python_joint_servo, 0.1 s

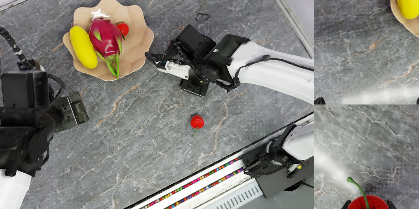R joints 23 95 55 -40 -3 -22, 286 -173 35, 14 12 -98, 70 -71 2, 35. L joints -27 89 75 -53 -8 -17, 334 158 162, 39 -6 -92, -16 -99 0, 93. Camera 145 4 747, 17 -9 -98, -45 -89 1
right.servo_j([0.405, 1.662, 0.965, -0.697, -0.047, -0.380])
right.gripper.move(0.035)
left.servo_j([-0.467, 1.557, 1.313, -0.925, -0.136, -0.293])
left.gripper.move(0.093)

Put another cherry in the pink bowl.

right.servo_j([0.408, 1.595, 1.157, -0.900, -0.051, -0.404])
right.gripper.move(0.000)
